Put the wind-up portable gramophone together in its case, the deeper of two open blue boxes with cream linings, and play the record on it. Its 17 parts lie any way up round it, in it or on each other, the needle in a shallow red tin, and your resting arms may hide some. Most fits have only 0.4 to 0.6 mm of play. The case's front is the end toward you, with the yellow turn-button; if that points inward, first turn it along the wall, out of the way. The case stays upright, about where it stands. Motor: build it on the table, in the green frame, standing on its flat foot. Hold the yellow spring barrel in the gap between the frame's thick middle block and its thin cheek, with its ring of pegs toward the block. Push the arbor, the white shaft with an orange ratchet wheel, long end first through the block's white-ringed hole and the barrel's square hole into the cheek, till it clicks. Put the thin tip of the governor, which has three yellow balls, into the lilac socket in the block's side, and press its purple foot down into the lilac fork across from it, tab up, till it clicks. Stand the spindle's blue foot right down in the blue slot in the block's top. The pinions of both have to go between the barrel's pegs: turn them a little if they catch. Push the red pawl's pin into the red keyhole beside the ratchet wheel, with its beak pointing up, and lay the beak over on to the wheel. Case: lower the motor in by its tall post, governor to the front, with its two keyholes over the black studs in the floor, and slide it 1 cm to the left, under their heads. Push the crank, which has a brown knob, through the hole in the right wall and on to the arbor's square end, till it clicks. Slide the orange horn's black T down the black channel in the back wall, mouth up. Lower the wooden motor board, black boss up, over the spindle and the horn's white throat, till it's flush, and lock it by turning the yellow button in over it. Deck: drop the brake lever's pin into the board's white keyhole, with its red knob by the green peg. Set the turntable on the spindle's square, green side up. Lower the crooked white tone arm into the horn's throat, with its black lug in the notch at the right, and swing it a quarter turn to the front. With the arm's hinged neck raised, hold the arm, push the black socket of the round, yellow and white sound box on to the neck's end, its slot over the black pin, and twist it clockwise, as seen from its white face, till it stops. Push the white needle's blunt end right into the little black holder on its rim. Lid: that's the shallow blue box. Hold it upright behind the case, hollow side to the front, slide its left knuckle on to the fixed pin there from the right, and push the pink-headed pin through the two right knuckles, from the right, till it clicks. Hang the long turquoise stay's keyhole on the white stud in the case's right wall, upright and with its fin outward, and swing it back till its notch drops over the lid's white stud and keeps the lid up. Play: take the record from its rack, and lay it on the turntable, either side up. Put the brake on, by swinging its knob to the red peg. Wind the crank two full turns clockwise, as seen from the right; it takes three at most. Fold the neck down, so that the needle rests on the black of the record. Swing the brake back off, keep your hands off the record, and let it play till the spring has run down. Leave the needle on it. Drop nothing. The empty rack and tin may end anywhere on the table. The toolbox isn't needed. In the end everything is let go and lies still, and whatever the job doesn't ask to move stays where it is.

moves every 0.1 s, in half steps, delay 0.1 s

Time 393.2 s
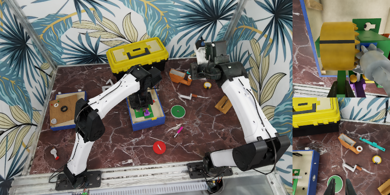C556 R552643390482570569597503523018 L492684361500600496596501526013

R546532357449520492500 L508484499502498494490
R522540377452518500500 L506488499
R508534422464514501500 L502490498
R506524454476512500500 L502492500
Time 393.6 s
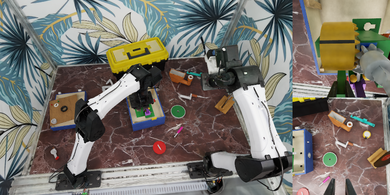C556 R560644372490582556599502514018 L493683361501600496596500527013

R504516476484508499500 L500494500
R503510484490506499500 L500494500
R503508488490504497500 L500494500
R503506490492504497500 L500494500
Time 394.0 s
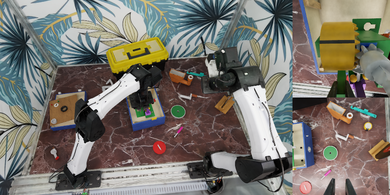C556 R560646369491585552599503512018 L493683361502600496596499527013

R501504492494504498500 L500494500
L500494500
L500496500
L500496500
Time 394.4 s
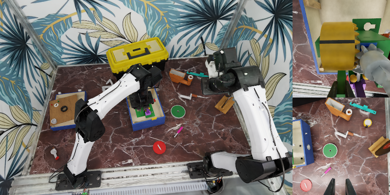C556 R561646367493586550599503510018 L493683361502600496596499527013

L500496500
L500496500
L500496500
hold
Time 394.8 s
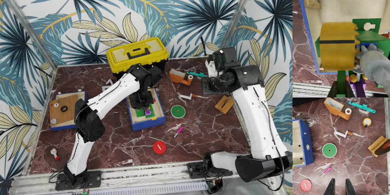C556 R561647367493587549600502509018 L493683361502600497596499527013

hold
hold
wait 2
L500518500
L498532498502498498490
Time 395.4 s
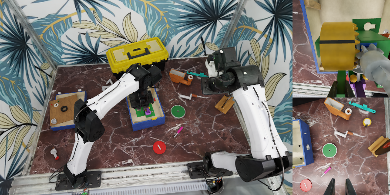C556 R561647367493587549600502510018 L493682361503600497596498527013

L498544498
L504546502
L511544511
L511546511
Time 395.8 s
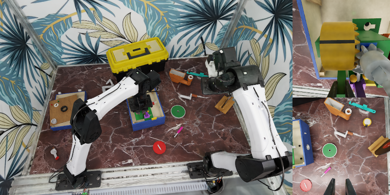C556 R561647367493587549600502510018 L492689359502600496596499528013

L511544509
L511538509
L511524509
L514522505
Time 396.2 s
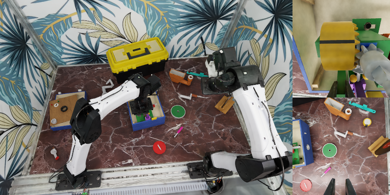C556 R561647367493587549600502510018 L493695359503600497596498528013

L512522503502500502490
L510524499
L508524501
L504530500498498506490
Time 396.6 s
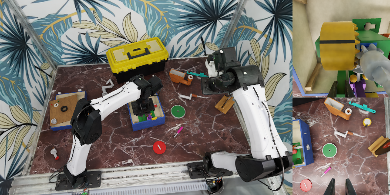C556 R561647367493587549600502510018 L495696359505600499596496527013

L502536502497498508490
L500538502497498508490
L500538502497498508490
L498538502495498508490
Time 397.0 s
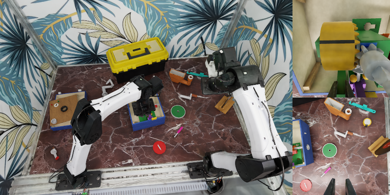C556 R561647367493587549600502510018 L496696359505600499596496527013

L498536502495498508490
L498536504495500508490
L498536504495500508490
L498532504497500508490
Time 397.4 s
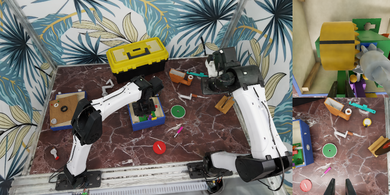C556 R561646367493587549600502510018 L496697359504600499596496528013

L498522502498500506490
L498508502
hold
hold
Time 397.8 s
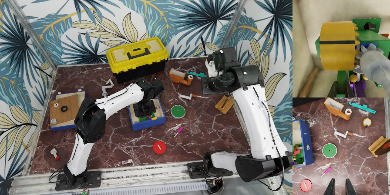C556 R561646368493587550600502510018 L496701359502600497596499528013

hold
L498502500
L498506500
L498508500
L498512500
L498512500
L498514500
L498510500
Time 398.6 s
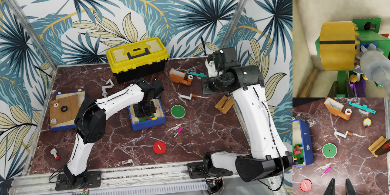C556 R561646368493587550600502510018 L496702359502600497596499528013

L498508500
L498504500
L498504500
L498504500
hold
L498504500
L498504500
L498502500
L496502500
L496502500
L500500500
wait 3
L498502500
L494502500
L490502499500500502490
L488502497
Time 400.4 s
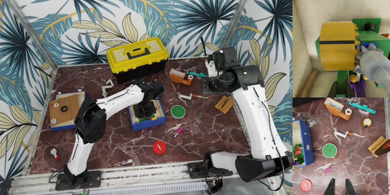C556 R561646368493587550600502510018 L496703359502600498596499528013

L486502495500500504490
L485500493
L481500492498500506490
L479498492497500508490
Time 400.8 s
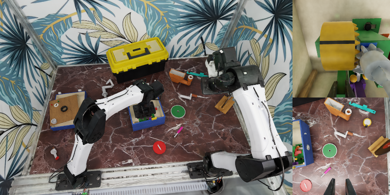C556 R561646368493587550600502510018 L496703359502600499596498527013

L479498492497500508490
L479498492497500508490
L479498492497500508490
L479498492497500508490
L479498492497500508490
L479498492497500508490
L479498492497500508490
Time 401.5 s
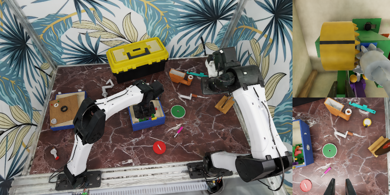C556 R561646368493587550600502510018 L496703359502600499596498527013

L481498492497500508490
L482498495497500508490
L484498495498500506490
L488498495
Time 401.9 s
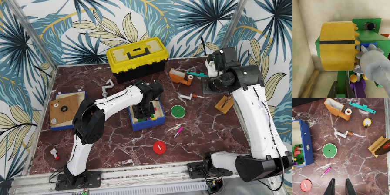C556 R561646368493587550600502510018 L495703359501600498596499528013

L490500497
L494500498
hold
hold
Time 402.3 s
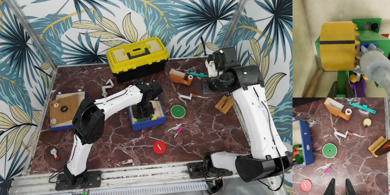C556 R561646368493587550600502510018 L494703358500600498596501528013

R500518520494486498500 L498500498498500502514
R497534540489474493500 L498500498498500502509
R498564570483452489500 L498500498498500500507
R503584589481438488500 L510500503
R508596595485424491519 L510486501
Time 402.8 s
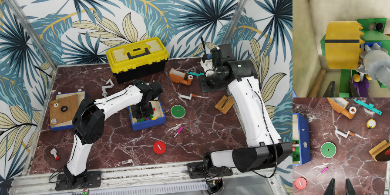C556 R560653374491590542597500522018 L492703358497600498596503527022

R510602593488416497519 L508470501
R517606588496412504510 L495440510502500494500
R523610584499410508500 L483412517505502492500
R530618577507408513500 L443392533511504489500
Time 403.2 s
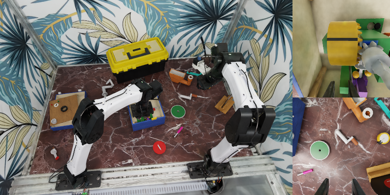C556 R564672388480594526583503555036 L492700359498600497596503527022

R532624569510408519500 L406376546517506485500
R538628555518412524500 L387366551526508480500
R542630546522414528500 L394374547530514478500
R532602531524428526500 L401392532532520483500
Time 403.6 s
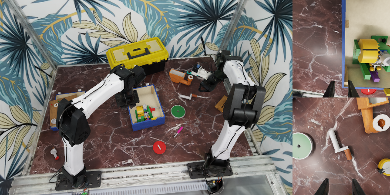C556 R571694399464592516555507583036 L473683365499600503596500529022

R521576518522442524500 L405402528533522485500
R501534506517462517500 L400408518535522489500
R492506499511478515500 L398402516541522489500
R490498495505488512500 L398402501545522494500
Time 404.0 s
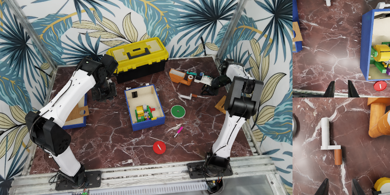C556 R576706402454588514531501595036 L451668365502599513597495524022

R493500489499494510500 L398402494546524498500
R495502488495498510500 L401406480548524506500
R495502486493500509500 L402410472547524512500
R495502484491502509500 L430426478543522512500
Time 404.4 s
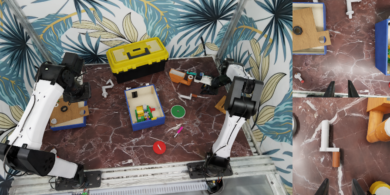C556 R575705403452586516527498596036 L429655358499596528598495519022

R497504484491502507500 L455438490537520511500
R497506488492502503500 L489460515528520504500
R497506492 L505474535522516500500
R498504496 L514480543520512496500
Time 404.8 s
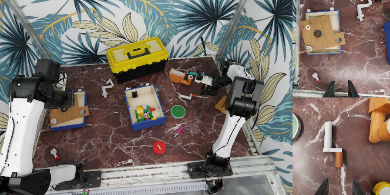C556 R575705402449585514527501596036 L419648349494593537599501514022

L518478544521510494500
L518478546523508492500
L518478546523506492500
L518478544523506492500
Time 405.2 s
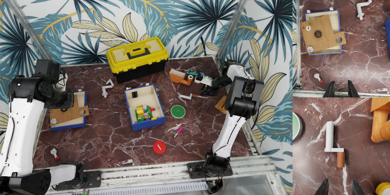C556 R575706401449585513527502596036 L419648350494593537599502511022

L515480539519504494500
L511482531516504495500
L508486525512502497500
L505490516508500499500
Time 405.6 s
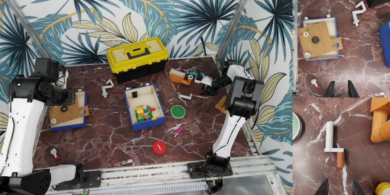C556 R575706401449585513528502596036 L420647353497590543600499510022

L501492508
L500496504
hold
hold
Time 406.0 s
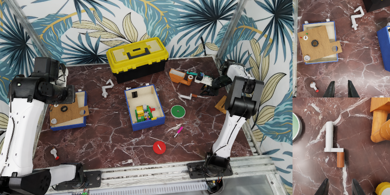C556 R575706401449585513528502596036 L421646355497589545600498509022

hold
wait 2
R490520503
R481536506
R475546506
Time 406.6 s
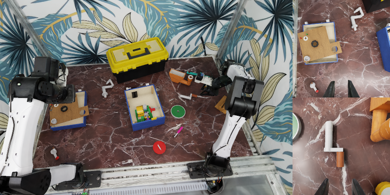C556 R575706402449585514528502596036 L421646355498589546600498509022

R476542502
R480536502
R484530505
R484530501
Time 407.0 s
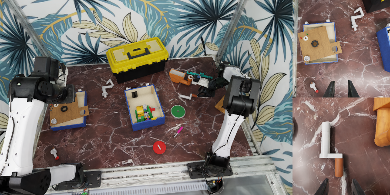C556 R572711403450585513528502596036 L421646355497589546600498510022

R482530499
R486524497
R486522497
R486524497
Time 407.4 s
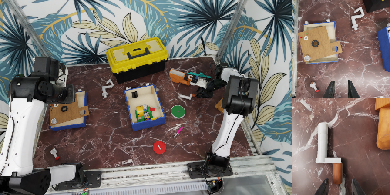C556 R571714404450585514529501596036 L421646355497589545599498510022

R484526495
R484526495
R489520493
R490514495
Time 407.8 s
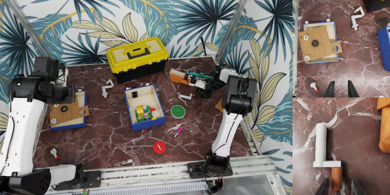C556 R570716404450585514529501596036 L421646355497589545599498510022

R493512493
R493512491
R493512491
R491512491
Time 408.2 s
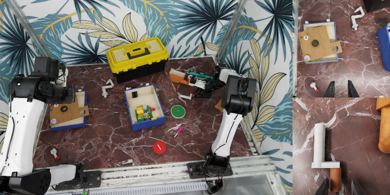C556 R570717405450585514529501596036 L421646355497589545599498510022

R493510493
R494506496
hold
hold
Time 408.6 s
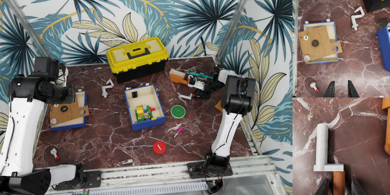C556 R569718404450585513528502596036 L421646355497589545599498510022

hold
R502498500502500500480
R502498500500500500480
R500498500500500502489
